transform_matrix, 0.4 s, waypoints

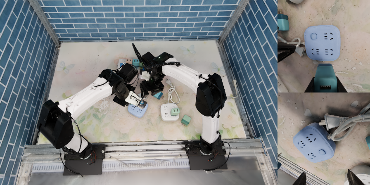R 268 -22 104, -21 26 -94, 37 -87 -32, 60. L 225 76 132, 7 -26 -96, -83 52 -20, 26. Camera -131 50 901, 46 -3 -89, -3 -100 1
right matrix: 0.904 0.375 -0.207 0.268 0.420 -0.869 0.260 -0.022 -0.083 -0.322 -0.943 0.104; gripper: 0.060
left matrix: -0.557 -0.827 0.069 0.225 -0.811 0.525 -0.259 0.076 0.178 -0.200 -0.963 0.132; gripper: 0.026

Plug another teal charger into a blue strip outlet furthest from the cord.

right matrix: 0.703 0.710 0.042 0.290 0.688 -0.695 0.209 -0.082 0.178 -0.118 -0.977 0.086
left matrix: -0.484 -0.860 -0.160 0.223 -0.813 0.510 -0.281 0.046 0.323 -0.006 -0.946 0.116; gripper: 0.000
